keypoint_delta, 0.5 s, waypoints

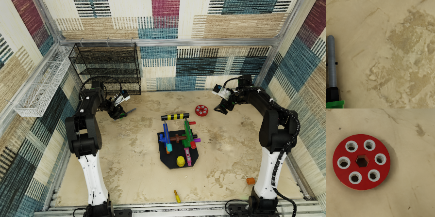R 306 748 686, -47 75 47, 50 -21 84, 93. L -231 760 636, 50 81 32, 55 -1 -83, 58. Camera 872, -1 76 65, 100 1 0

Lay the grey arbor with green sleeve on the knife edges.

R485565506488493486495507496 L474503519469523505448515500
